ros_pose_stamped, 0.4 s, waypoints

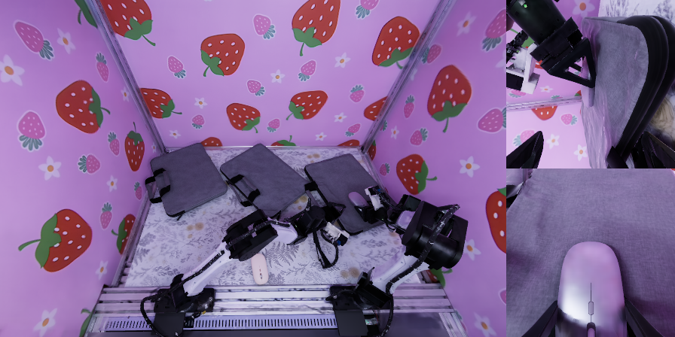R 346 -420 46, 74 31 -60, 39 -92 0, 58. L 299 -289 67, 44 -87 -23, -11 20 -97, 92. Camera -123 63 879, 64 0 -77, -1 -100 -1
right_pose: {position: {x: 0.3459, y: -0.4201, z: 0.0457}, orientation: {x: -0.878, y: -0.177, z: -0.437, w: 0.088}}
right_gripper: {position: 0.0578}
left_pose: {position: {x: 0.2989, y: -0.2889, z: 0.0667}, orientation: {x: -0.183, y: 0.762, z: -0.605, w: 0.142}}
left_gripper: {position: 0.0921}

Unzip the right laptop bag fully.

right_pose: {position: {x: 0.3392, y: -0.4228, z: 0.0340}, orientation: {x: -0.890, y: -0.171, z: -0.415, w: 0.081}}
right_gripper: {position: 0.0515}
left_pose: {position: {x: 0.3088, y: -0.2884, z: 0.0660}, orientation: {x: -0.184, y: 0.762, z: -0.604, w: 0.142}}
left_gripper: {position: 0.0936}
